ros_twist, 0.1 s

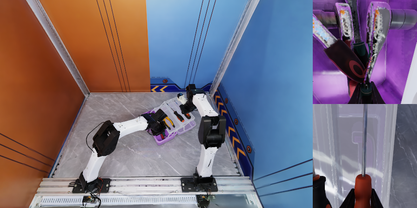R 435 -268 127, 22 12 -97, 46 -89 -1, 24. L 323 -110 46, 18 -39 -90, 31 -85 43, 15. Camera -131 -65 883, 65 0 -76, -1 -100 0

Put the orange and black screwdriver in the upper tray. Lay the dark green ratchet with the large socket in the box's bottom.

right_twist: {linear: {x: 0.000, y: 0.000, z: 0.000}, angular: {x: 0.00, y: 0.00, z: 0.00}}
right_gripper: {position: 0.000}
left_twist: {linear: {x: 0.000, y: 0.000, z: 0.000}, angular: {x: 0.00, y: 0.00, z: 0.00}}
left_gripper: {position: 0.000}
